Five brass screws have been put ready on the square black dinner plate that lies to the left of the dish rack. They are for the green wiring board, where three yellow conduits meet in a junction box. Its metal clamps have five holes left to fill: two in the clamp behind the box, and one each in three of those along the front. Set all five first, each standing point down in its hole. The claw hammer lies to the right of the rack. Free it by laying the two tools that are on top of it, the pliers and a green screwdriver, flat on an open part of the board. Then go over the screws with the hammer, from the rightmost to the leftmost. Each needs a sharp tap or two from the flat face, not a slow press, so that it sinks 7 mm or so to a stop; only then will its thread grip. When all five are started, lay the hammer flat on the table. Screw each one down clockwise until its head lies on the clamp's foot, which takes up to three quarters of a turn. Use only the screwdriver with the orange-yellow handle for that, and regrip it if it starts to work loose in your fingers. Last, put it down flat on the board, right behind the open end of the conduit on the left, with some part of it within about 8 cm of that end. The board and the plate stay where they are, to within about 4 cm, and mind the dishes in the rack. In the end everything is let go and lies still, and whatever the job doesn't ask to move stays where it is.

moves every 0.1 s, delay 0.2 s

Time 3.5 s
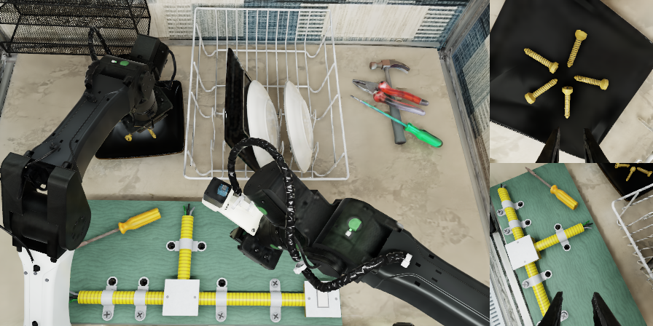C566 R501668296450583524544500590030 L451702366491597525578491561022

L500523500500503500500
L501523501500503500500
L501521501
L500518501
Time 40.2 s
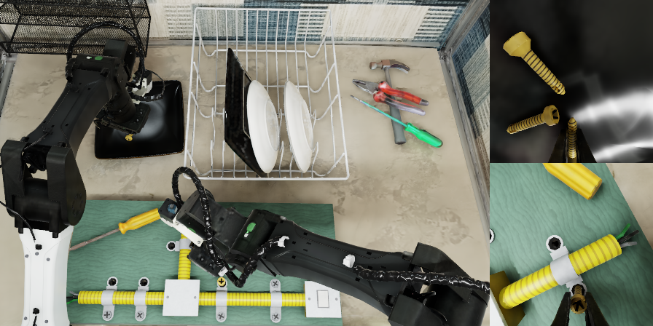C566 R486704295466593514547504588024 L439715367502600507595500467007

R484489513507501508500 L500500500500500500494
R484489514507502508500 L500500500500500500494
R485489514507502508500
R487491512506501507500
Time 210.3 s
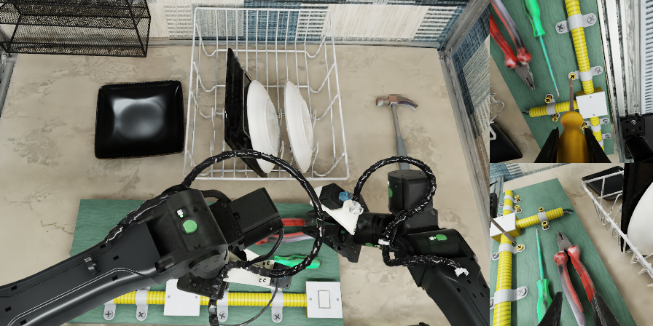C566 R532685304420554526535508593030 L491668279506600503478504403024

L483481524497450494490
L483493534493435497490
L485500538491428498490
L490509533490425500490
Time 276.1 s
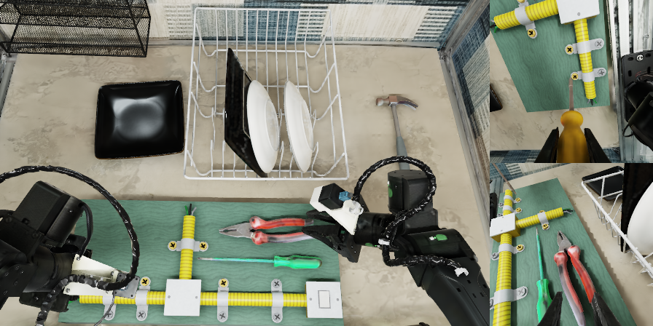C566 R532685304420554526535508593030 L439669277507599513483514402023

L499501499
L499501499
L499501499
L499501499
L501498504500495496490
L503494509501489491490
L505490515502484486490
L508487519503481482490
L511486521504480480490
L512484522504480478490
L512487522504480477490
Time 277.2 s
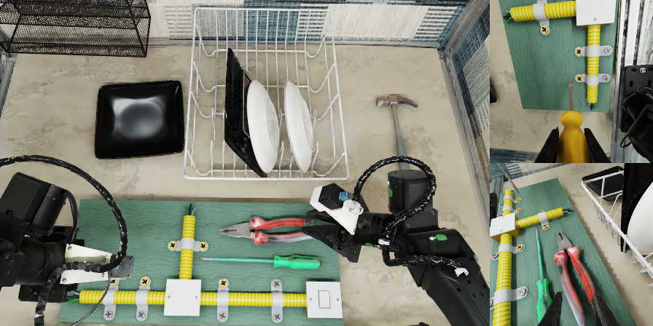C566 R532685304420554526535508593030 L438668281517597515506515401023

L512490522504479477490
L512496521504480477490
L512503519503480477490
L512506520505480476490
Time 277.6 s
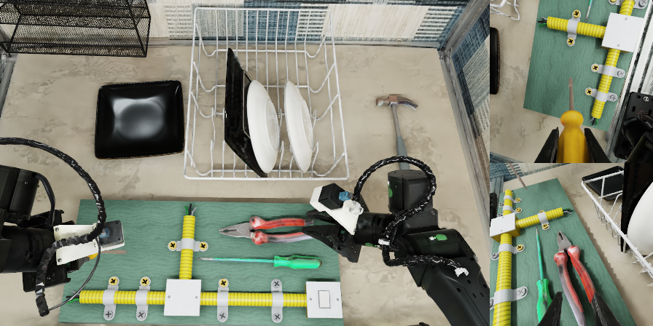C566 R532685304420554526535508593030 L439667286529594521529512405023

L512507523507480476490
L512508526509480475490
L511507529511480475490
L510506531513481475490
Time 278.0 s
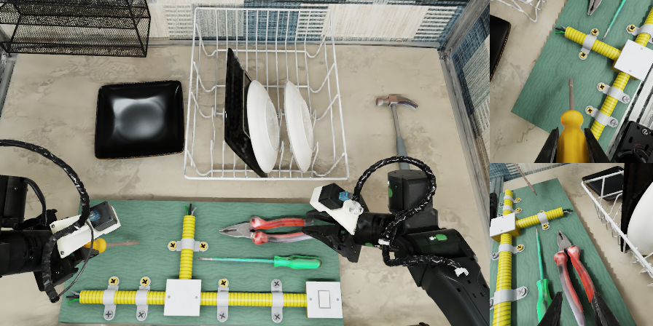C566 R532685304420554526535508593030 L440674289540587529552505415023

L509504532515483476490
L508501528514488481490
L507498525513493486490
L506497520512497491490
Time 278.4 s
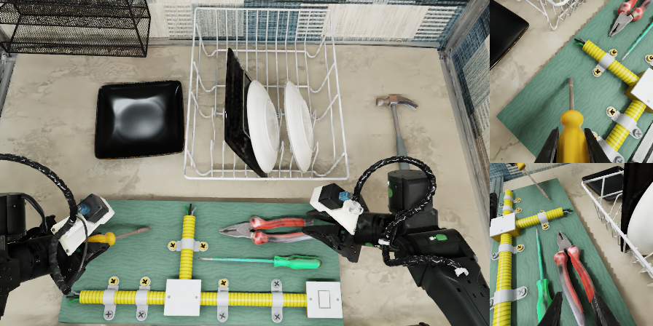C566 R532685304420554526535508593030 L441683294549576543569496428024

L505500516510499494490
L504501511508500496490
L503502509506501497490
L501502506505501498490
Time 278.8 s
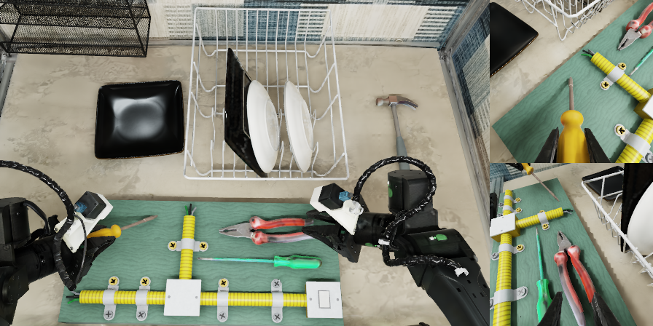C566 R532685304420554526535508593030 L442685297551571548571497430024

L500503505504501499490
L499505502503501500490
L497507500
L495511497501501502504
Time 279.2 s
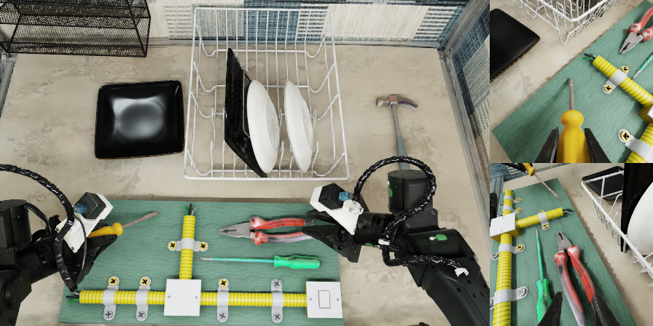C566 R532685304420554526535508593030 L443686298552569550571497430024

L493515495499501504500
L491521493497501506500
L489526491496500507500
L487534489494500508490
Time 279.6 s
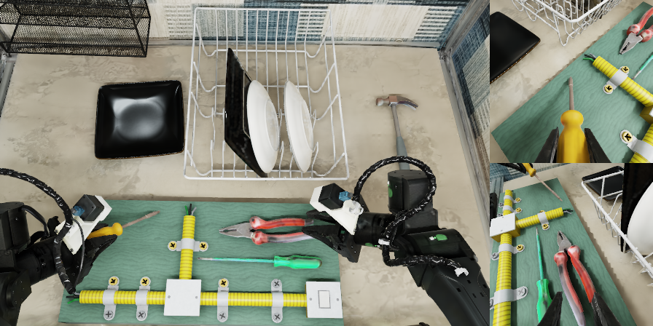C566 R532685304420554526535508593030 L442686298554567551570498429024

L486540486492499509490
L486543486490499510490
L486547485489499511504
L487546485488498511500
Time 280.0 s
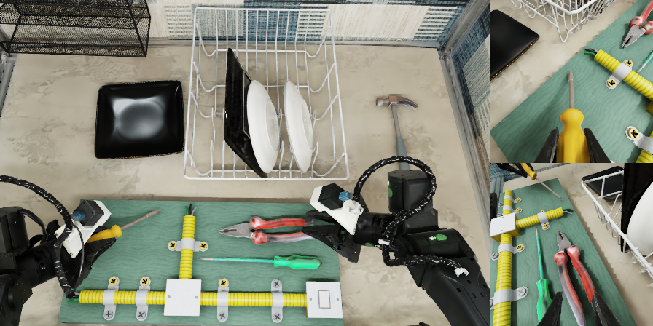C566 R532685304420554526535508593030 L441691297553568551569500428024

L487542486489498511490
L490530491492499509490
L491525493494499508490
L492520493495499507504
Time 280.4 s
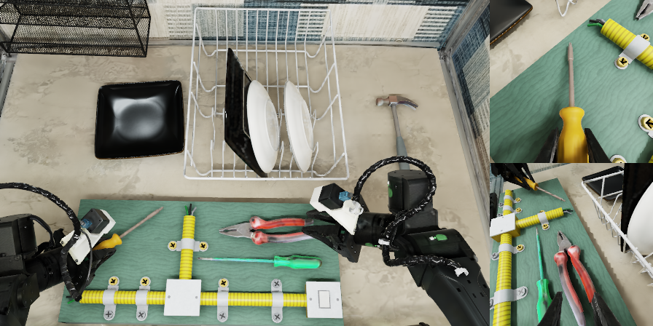C566 R532685304420554526535508593030 L439700295549574546570499429024

L492517494495499507500
L492514494496499506490
L493512494496499506490
L493511494496499506504
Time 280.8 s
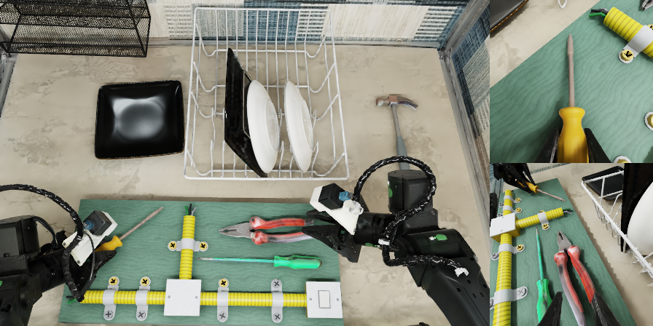C566 R532685304420554526535508593030 L438703294548575545570498429024

L493511494496499506500
L493511494496499505500
L494510494496499504490
L496508495497499503490
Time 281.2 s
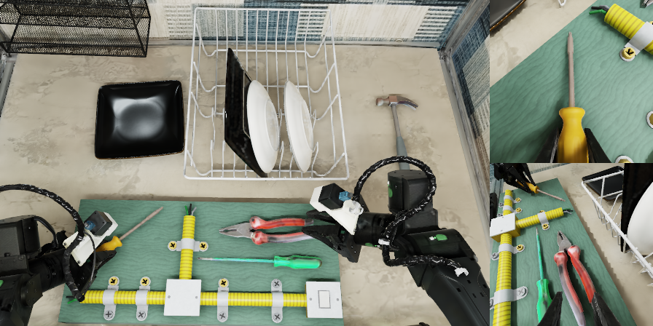C566 R532685304420554526535508593030 L438704294546577545570500428024

L498504497498499502504
L498503498
L498503498
L499501499499499500490
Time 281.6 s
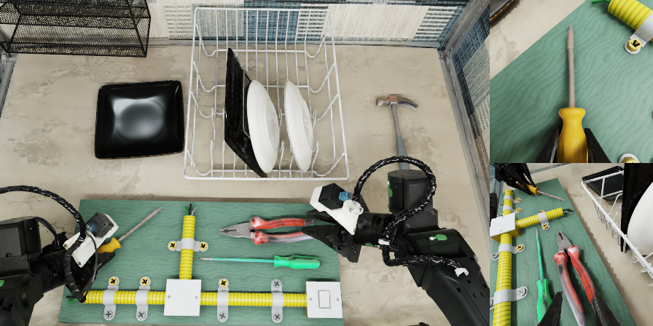C566 R532685304420554526535508593030 L437705294544578544570501429024

hold
L501499500500500499504
L502499500
L502499500
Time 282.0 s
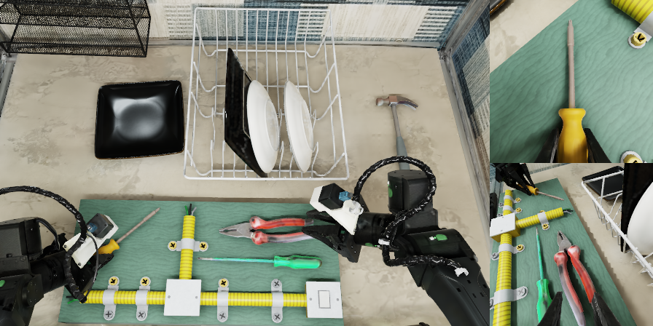C566 R532685304420554526535508593030 L436705293543579544571501429024

hold
L501499500500500499514
hold
L502497500500501498506
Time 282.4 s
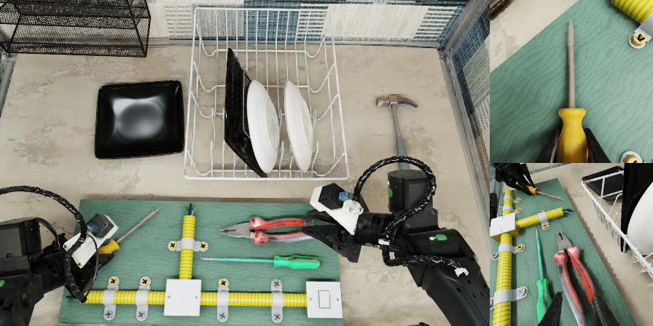C566 R532685304420554526535508593030 L436706293541580544571501430027

L505497498500502497500
L506497498500502497508
L505496499500502497510
L505486498500502497506
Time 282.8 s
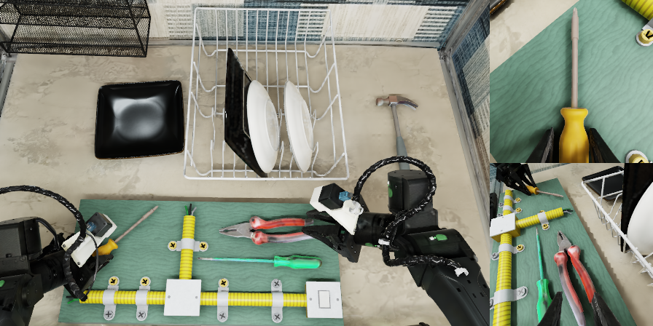C566 R532685304420554526535508593030 L435706294540580545572502431037

L505475498500502497500
L500463502501502497500
L495454509504502498500
L483440519508503498500
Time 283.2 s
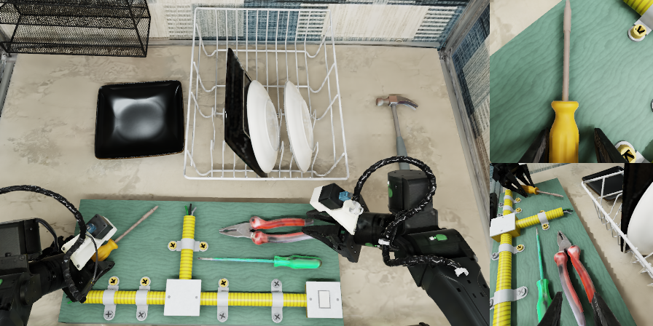C566 R532685304420554526535508593030 L436705289541583537572495431042

L474431525510503499500
L473434524510504498500
L478441520509507499500
L490460512509507498500
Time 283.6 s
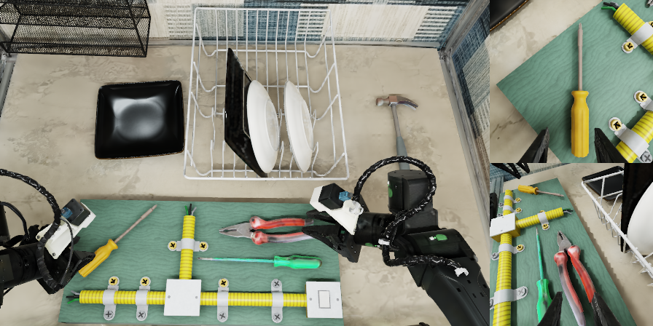C566 R532685304420554526535508593030 L426687294540583538575494434042

L498473510509507499500
L503482509510506499500
L502483511510504500500
L500482515512503500500
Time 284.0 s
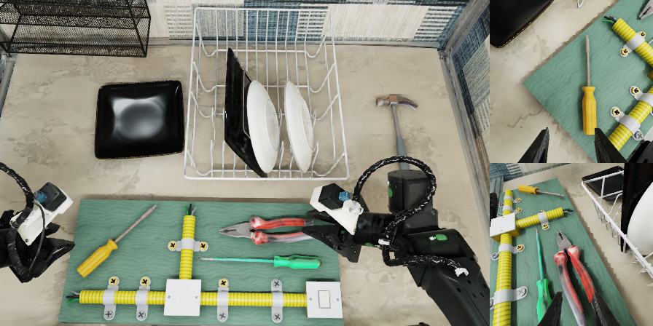C566 R532685304420554526535508593030 L424683294543584535572492431043

L499482517512502500500
L498484516511502500500
L498488512509501501500
L498493508506500501500
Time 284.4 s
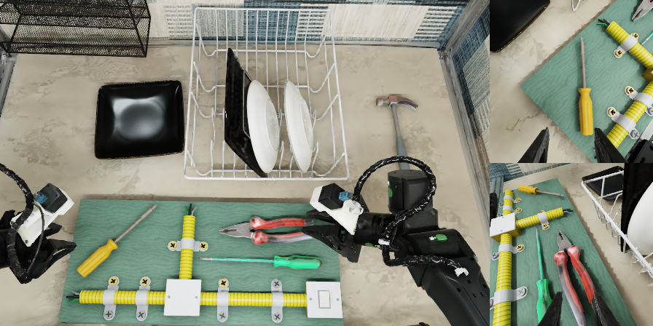C566 R532685304420554526535508593030 L425680296544581538570495429043

L499497504
L499499501
hold
hold
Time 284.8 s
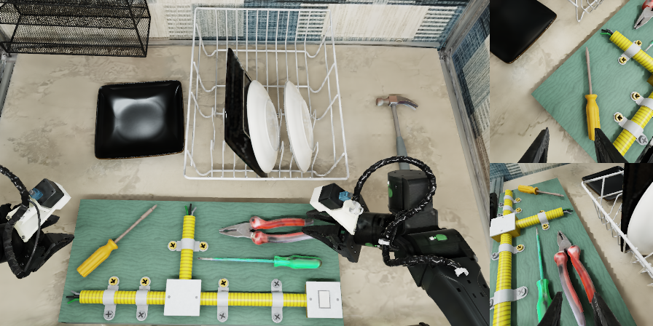C566 R532685304420554526535508593030 L424678297544579542570499429043

hold
hold
hold
hold
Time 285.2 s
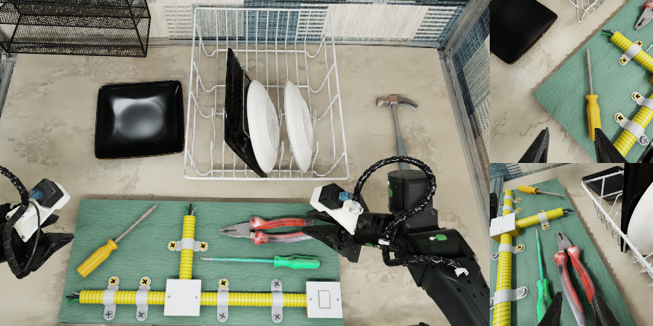C566 R532685304420554526535508593030 L424678297544579542570499429043

hold
hold
hold
hold
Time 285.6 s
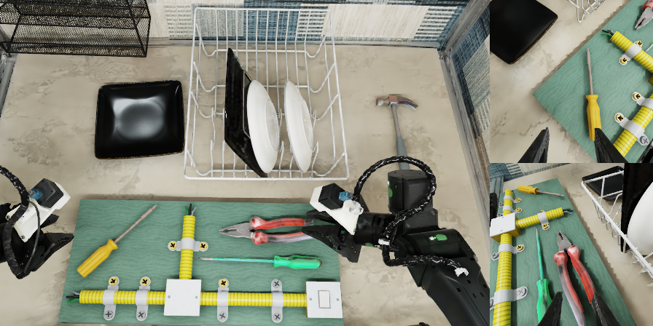C566 R532685304420554526535508593030 L424678297544579542570499429043

hold
hold
hold
hold
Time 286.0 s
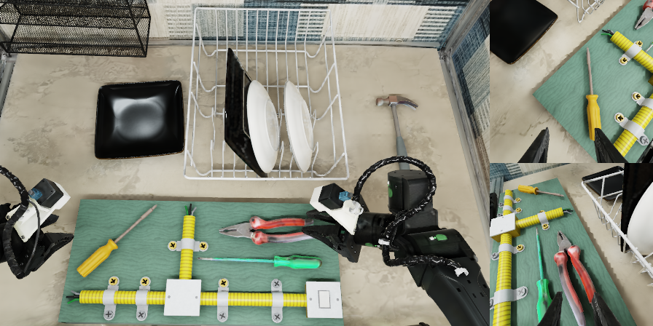C566 R532685304420554526535508593030 L424678297544579542570499429043

done
